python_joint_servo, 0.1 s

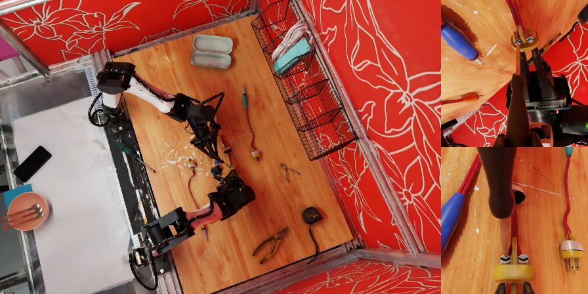R joints 9 106 52 1 -41 -83, 383 -132 52, 35 72 -60, 84 3 54, 14. L joints -34 107 63 4 38 -109, 331 -48 119, 16 -86 -49, 76 -20 62, 18. Camera 246 -350 1400, 9 24 -97, 94 -33 1
right.servo_j([0.164, 1.851, 0.906, 0.018, -0.718, -1.446])
right.gripper.move(0.014)
left.servo_j([-0.598, 1.864, 1.099, 0.078, 0.656, -1.899])
left.gripper.move(0.018)

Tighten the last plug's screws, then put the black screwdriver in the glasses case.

right.servo_j([0.164, 1.851, 0.910, 0.014, -0.720, -1.445])
right.gripper.move(0.007)
left.servo_j([-0.599, 1.881, 1.108, 0.085, 0.657, -1.899])
left.gripper.move(0.006)
